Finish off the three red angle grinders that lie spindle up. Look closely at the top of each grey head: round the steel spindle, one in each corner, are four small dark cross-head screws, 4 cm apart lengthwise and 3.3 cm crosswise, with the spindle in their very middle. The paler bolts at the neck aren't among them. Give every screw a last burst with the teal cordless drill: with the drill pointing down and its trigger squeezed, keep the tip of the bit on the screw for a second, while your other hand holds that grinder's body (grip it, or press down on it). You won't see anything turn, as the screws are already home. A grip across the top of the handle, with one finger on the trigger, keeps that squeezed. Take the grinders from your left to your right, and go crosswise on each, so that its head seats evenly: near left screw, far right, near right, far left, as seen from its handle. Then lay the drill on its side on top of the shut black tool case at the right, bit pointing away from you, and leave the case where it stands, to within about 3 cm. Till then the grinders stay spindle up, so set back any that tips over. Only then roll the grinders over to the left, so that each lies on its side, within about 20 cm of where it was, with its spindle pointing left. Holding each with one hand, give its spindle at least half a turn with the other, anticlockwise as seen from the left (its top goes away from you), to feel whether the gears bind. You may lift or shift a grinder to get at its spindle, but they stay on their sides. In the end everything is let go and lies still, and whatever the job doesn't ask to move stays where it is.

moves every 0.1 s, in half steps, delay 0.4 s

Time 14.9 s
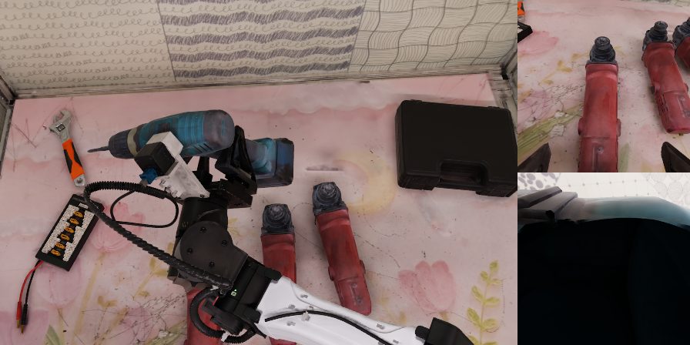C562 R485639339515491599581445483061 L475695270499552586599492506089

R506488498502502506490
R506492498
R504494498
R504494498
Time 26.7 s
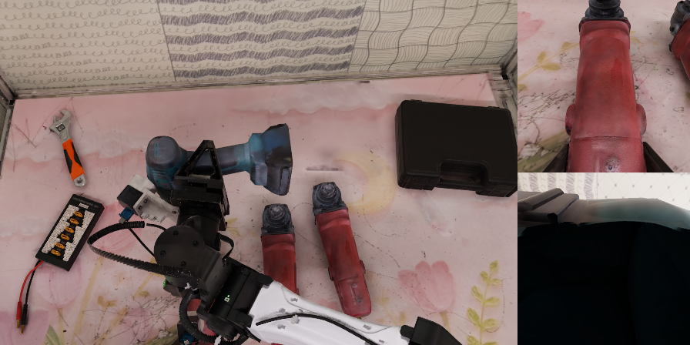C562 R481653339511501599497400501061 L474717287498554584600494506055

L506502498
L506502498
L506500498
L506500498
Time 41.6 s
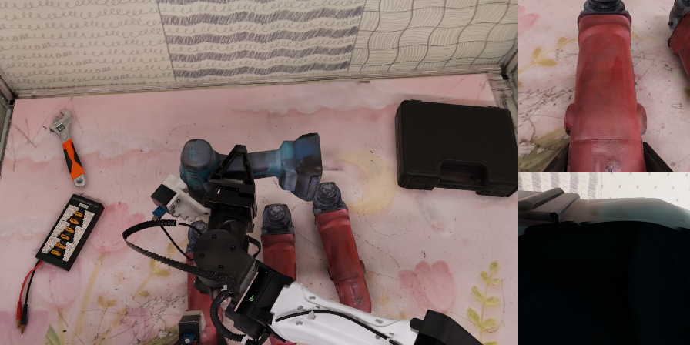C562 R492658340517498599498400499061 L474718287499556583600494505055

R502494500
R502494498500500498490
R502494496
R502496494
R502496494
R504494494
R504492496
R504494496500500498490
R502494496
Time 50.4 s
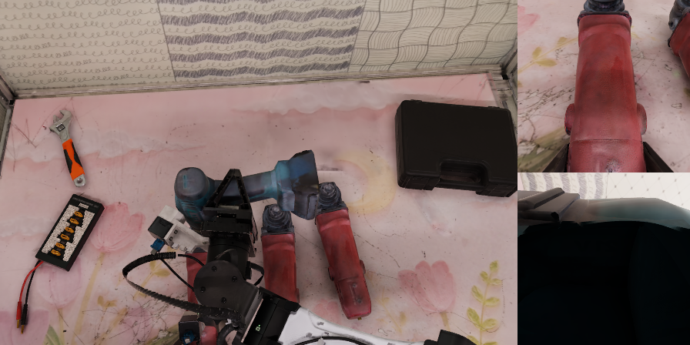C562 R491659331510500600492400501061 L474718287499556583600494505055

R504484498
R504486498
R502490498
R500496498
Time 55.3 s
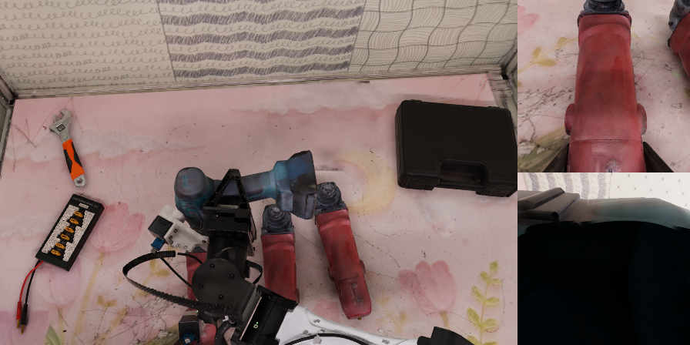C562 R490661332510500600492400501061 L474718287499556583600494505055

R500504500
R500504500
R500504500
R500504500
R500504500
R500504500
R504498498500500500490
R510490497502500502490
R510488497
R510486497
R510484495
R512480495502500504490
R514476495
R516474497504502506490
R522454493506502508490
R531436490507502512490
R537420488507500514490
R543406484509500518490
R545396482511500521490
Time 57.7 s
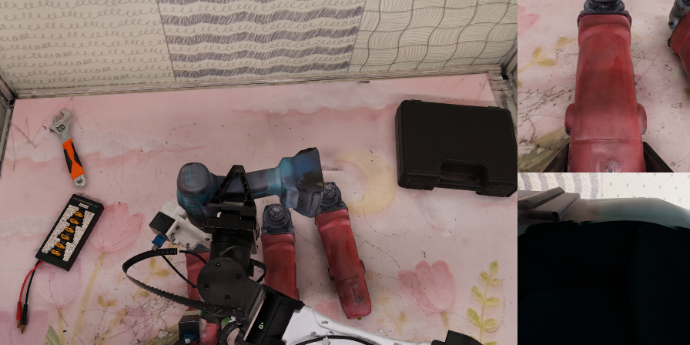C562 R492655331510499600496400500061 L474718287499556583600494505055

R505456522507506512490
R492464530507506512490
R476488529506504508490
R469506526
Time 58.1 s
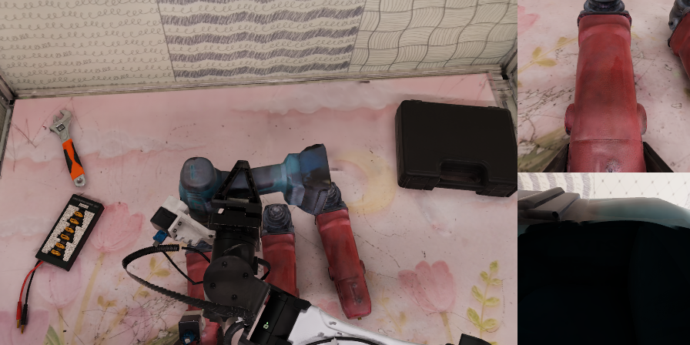C562 R493652331511498599498400498061 L474718287499556583600494505055

R467514520
R469508516502498502490
R482492509
R488484505504498504490
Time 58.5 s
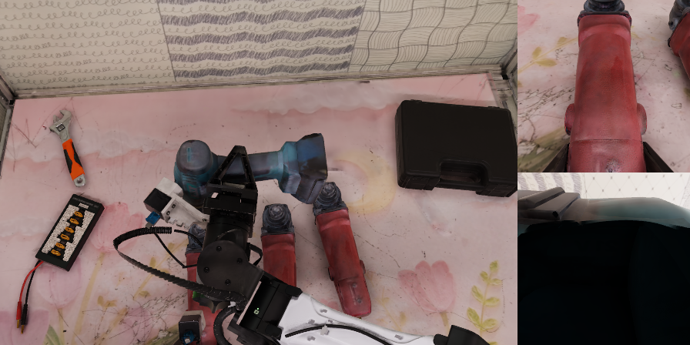C562 R491650335514497599503400496061 L474718287499556583600494505055

R490480503504498504490
R490482503504498504490
R494488502
R498492502502498500490
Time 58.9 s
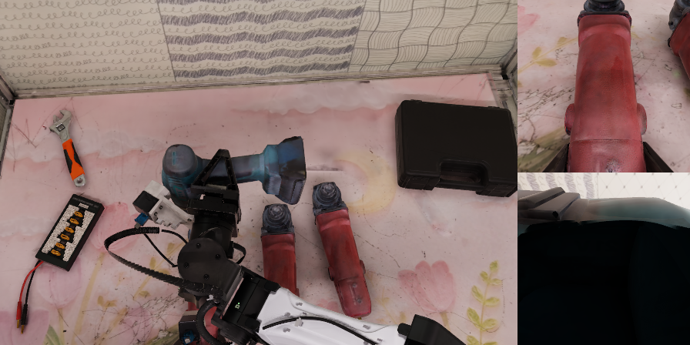C562 R486657338513498599500400497061 L474718287499556583600494505055

R500486500
R502484500
R502486498
R502488498502498500490
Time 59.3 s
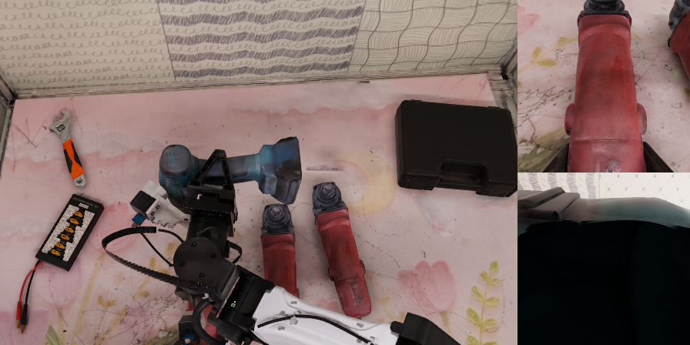C562 R484659338513498599500400498061 L474718287499556583600494505055

R502490500
R502490500
R502492500
R502490500
R504488498
R504486498
R504486498
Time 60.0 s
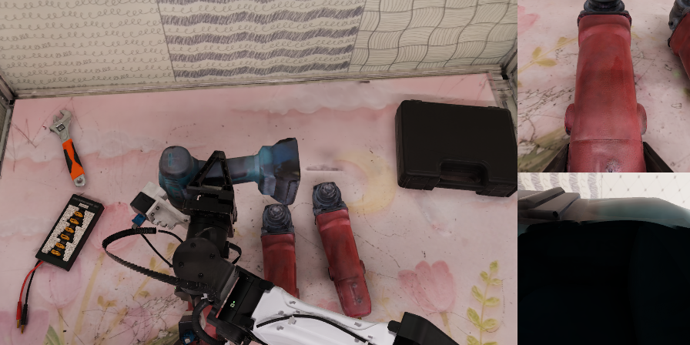C562 R484660338513498599499400498061 L474718287499556583600494505055

R504488498
R504488498
R504490498
R504488500
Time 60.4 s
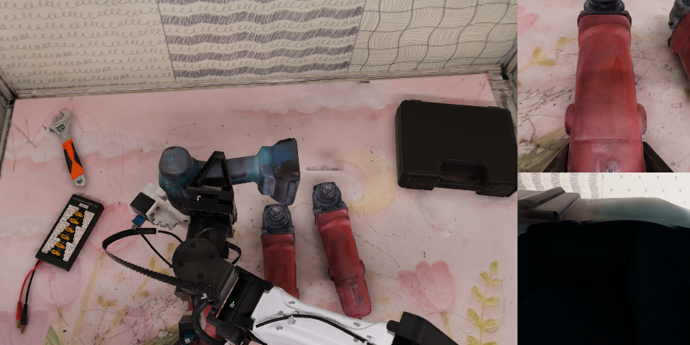C562 R484660339513498599499400498061 L474718287499556583600494505055

R504488500
R504486500
R504486500
R506488500
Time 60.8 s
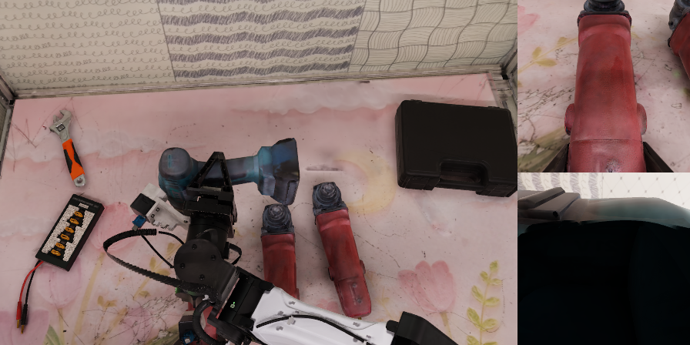C562 R484660338513498599499400498061 L474718287499556583600494505055

R504488498
R506488500
R506488500
R508488500500502502490
R510488501
R508488498
R508490498
R506492498
R504494498
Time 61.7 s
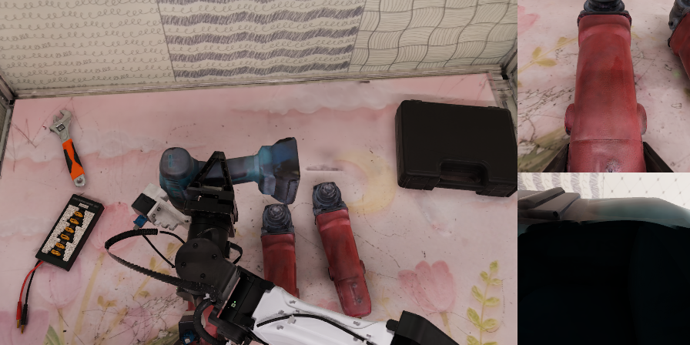C562 R484661339512498599498400498061 L474718287499556583600494505055

R504496500
R502496500500502500490
R502498500
R500502500
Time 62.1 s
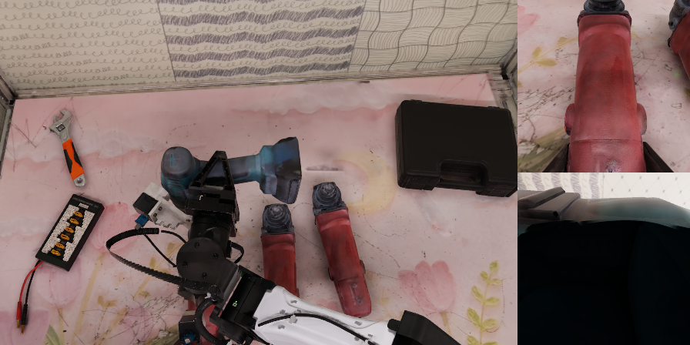C562 R485661339513498599498400498061 L474718287499556583600494505055

R500504500
R500506500
R500508502498502500490
R498510502
R498514502498502498490
R498518502
R498522502496502496490
R498526502496502494490
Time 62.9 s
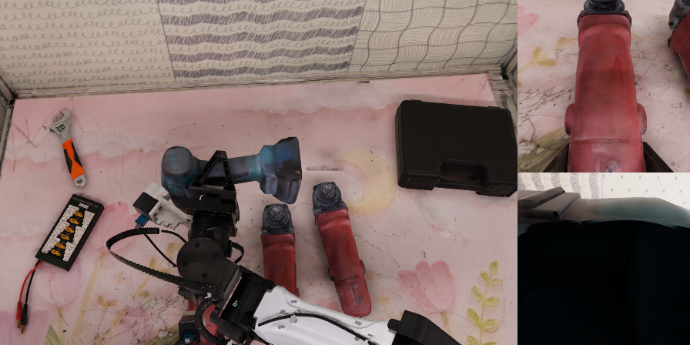C562 R485660339513497599498400498061 L474718287499556583600494505055

R498530502496502494490
R500534500494502492490
R498534500494502492490
R498534502494502492490
R498528502496502494490
R498526502496502494490
R498524502496502496490
R498522502
R498518502
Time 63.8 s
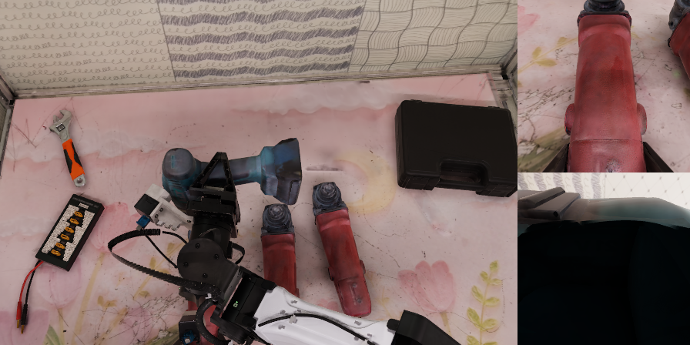C562 R485661339513498599497400498061 L474718287499556583600494505055

R498514502
R496510502498502498490
R496506502
R496506502
R496506502
R496506502
R496506502
R496506502
R496506502
R496506502
R496508502
R496510502
R496510502
R498510500
R498506500
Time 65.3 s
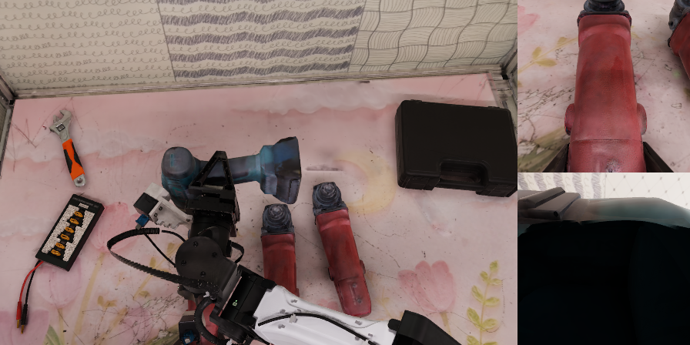C562 R485661339513498599497400499061 L474718287499556583600494505055

hold
hold
R494498502502498504490
R490492505504500506490
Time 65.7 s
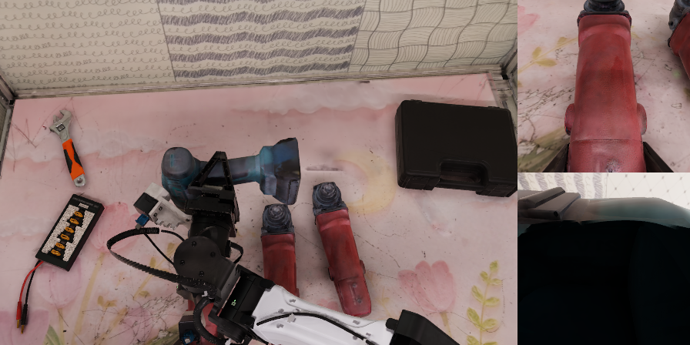C562 R485662339514499599496400499061 L474718287499556583600494505055

R492488504504500506490
R496486502504500506490
R502482498504498506490
R502478498504498506490
R506474494504498506490
R508468492504498506490
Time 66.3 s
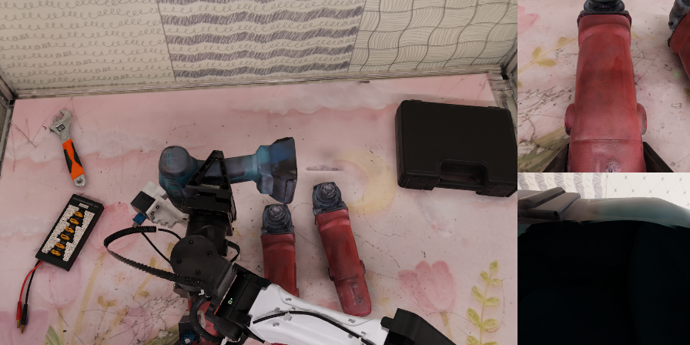C562 R483662340514498599497400499061 L474718287499556583600494505055

R509454490505498510490
R509440488507498512490
R511432489507498514490
R513422489509498516490
R515418489509498518490
R515416489509498518490
R517414487509498518490
R517414485509498518490
R517418483509498516490
R517424481507498514490
R515432481507498512490
R513440483505496512490
R511448485505498510490
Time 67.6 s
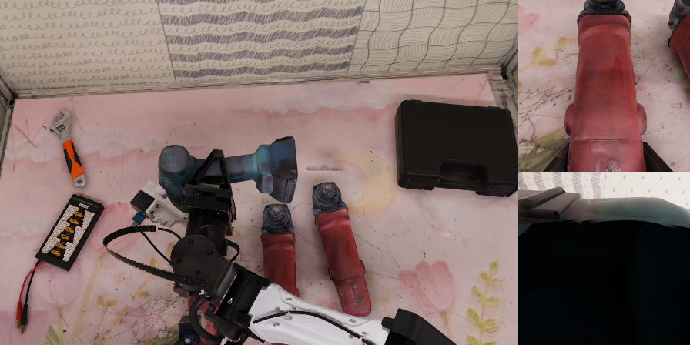C562 R484661340514498599498400498061 L474718287499556583600494505055

R511456485506498508490
R511460487504498508490
R513466489504498506490
R513466489504498506490
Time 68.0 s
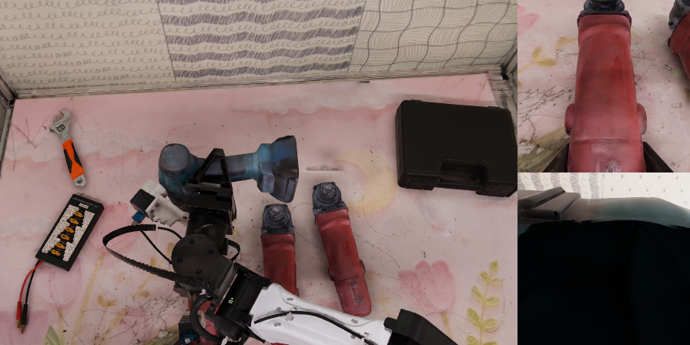C562 R484660340514498599498400498061 L474718287499556583600494505055

R513472491504498504490
R514476493
R514478495502500504490
R514480495
R512480495
R512480493
R510480493
R510480493
R512480493
R512480493
R510480495
R510474495
R508470496504498504490
R506474496
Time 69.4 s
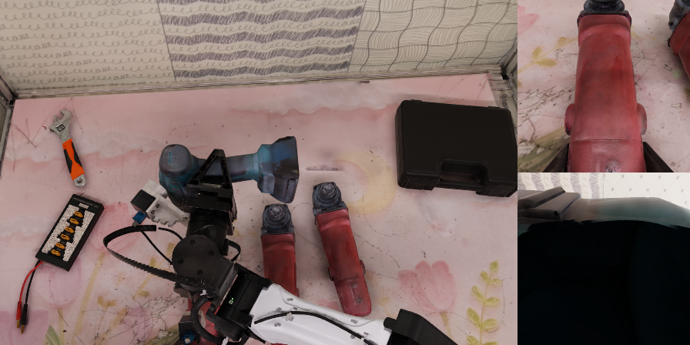C562 R484661340514498599498400498061 L474718287499556583600494505055

R502484498
R498496500
R496506502
R494510502
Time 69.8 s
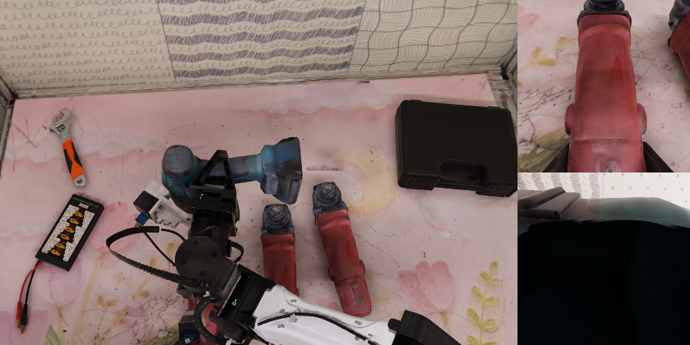C562 R485660339514498599499400498061 L474718287499556583600494505055

R494510502
R496508502
R496508502
R498508502
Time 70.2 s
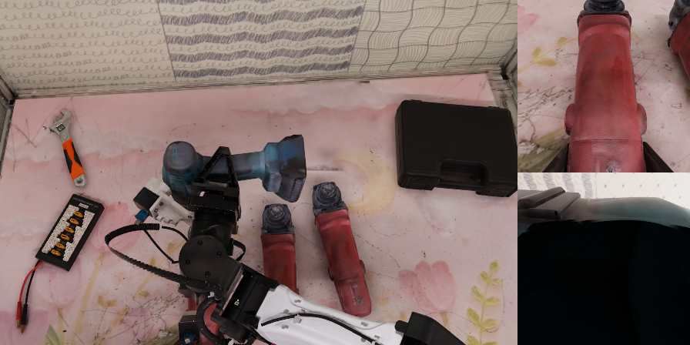C562 R486657339514497599501400497061 L474718287499556583600494505055

R498508500
R498508500
R498508500
R498510500
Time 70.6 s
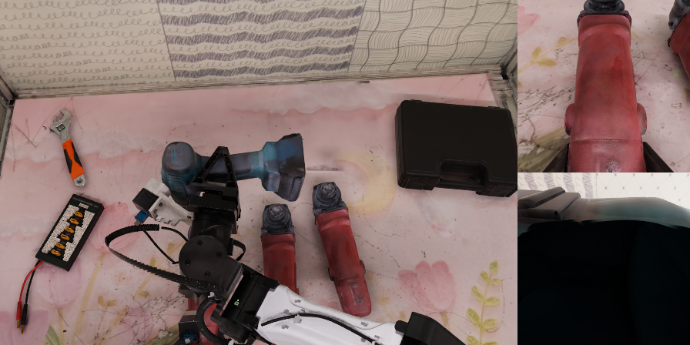C562 R485657339513497599500400497061 L474718287499556583600494505055

R496512500
R494516500
R492520500498500498490
R492524502
R492528504496500496490
R492530504496500494490
R490534503496500494490
R490536503496500494490
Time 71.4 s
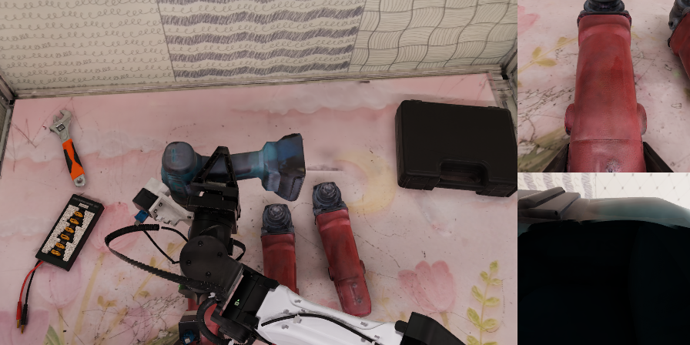C562 R485657339513496599500400496061 L474718287499556583600494505055

R490538503494500494490
R490540503494500492490
R490544505494502492490
R490548503494500492490
R490552503493500490490
R492550504493500490490
R492548504495500490490
R492548502494500492490
R492548504495500490490
R492542504494502492490
R492536504496502494490
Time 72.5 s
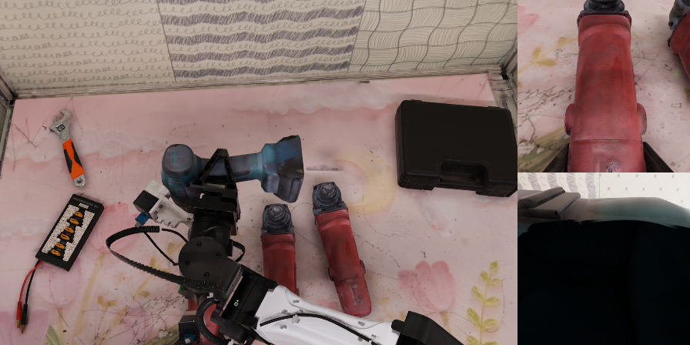C562 R485659339513497599499400497061 L474718287499556583600494505055

R492530502496500494490
R492526502
R494518502498500498490
R494512502
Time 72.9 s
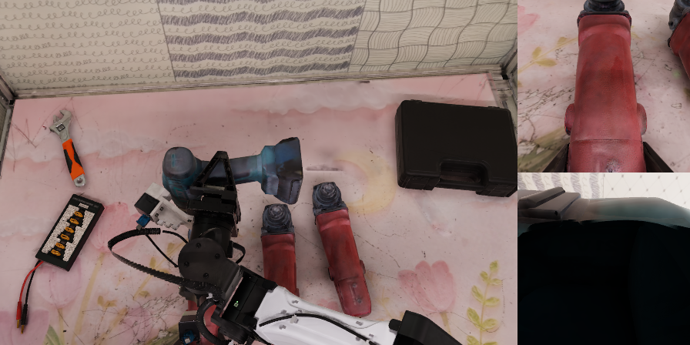C562 R485661339513498599497400498061 L474718287499556583600494505055

R494508502
R494504502498502500490
R494504502
R494504502
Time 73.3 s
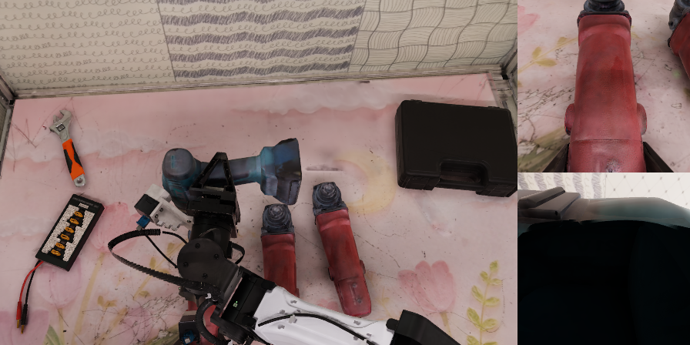C562 R485662339513498599497400498061 L474718287499556583600494505055

R494504502
R494504502
R494504502
R496504502
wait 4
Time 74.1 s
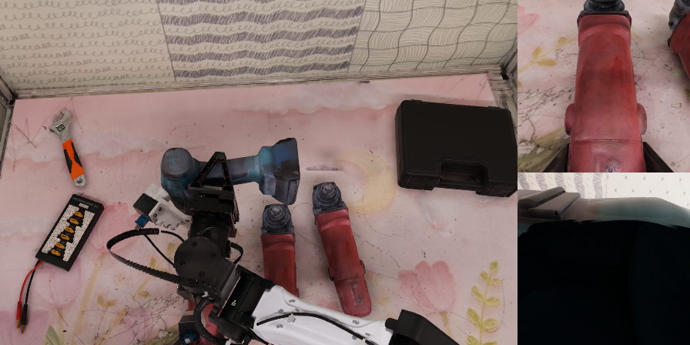C562 R484662339513498599496400499061 L474718287499556583600494505055

R496494504502500504490
R494488506504500506490
R494484506504498506490
R500482502504498504490
